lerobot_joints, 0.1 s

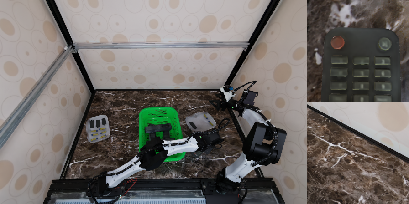R joints -22 98 71 -11 -58 -34, 455 -338 224, 71 62 -34, 66 -75 1, 75. L joints -72 149 129 -38 -13 -19, 232 -275 42, 38 -43 -82, -75 -66 -1, 47. Camera -129 65 881, 65 -1 -76, -1 -100 1
{"right_j1.pos": -22.4, "right_j2.pos": 98.3, "right_j3.pos": 70.7, "right_j4.pos": -10.6, "right_j5.pos": -57.5, "right_j6.pos": -34.4, "right_grip.pos": 81, "left_j1.pos": -71.6, "left_j2.pos": 148.7, "left_j3.pos": 128.9, "left_j4.pos": -38.0, "left_j5.pos": -13.1, "left_j6.pos": -18.7, "left_grip.pos": 51}

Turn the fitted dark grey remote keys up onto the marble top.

{"right_j1.pos": -22.4, "right_j2.pos": 98.3, "right_j3.pos": 70.5, "right_j4.pos": -10.6, "right_j5.pos": -57.4, "right_j6.pos": -34.3, "right_grip.pos": 80, "left_j1.pos": -71.5, "left_j2.pos": 149.0, "left_j3.pos": 126.4, "left_j4.pos": -34.8, "left_j5.pos": -13.1, "left_j6.pos": -18.8, "left_grip.pos": 4}
